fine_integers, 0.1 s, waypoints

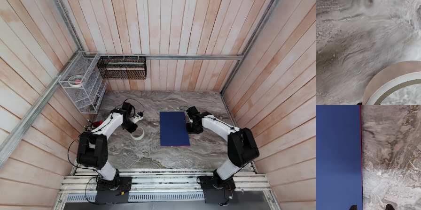R 308 -195 59, 16 0 -99, -1 -100 0, 29. L 317 216 83, 14 -18 -97, -68 -73 4, 12. Camera -115 51 892, 63 -1 -78, -1 -100 0
30784,-19488,5910,-31303,151,-2557,2941,31685,21575,8335,28025,-10965,3034,1163

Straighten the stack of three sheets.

30259,-29198,7899,-31350,133,-2490,3068,33822,11238,8150,27817,-11598,3490,0
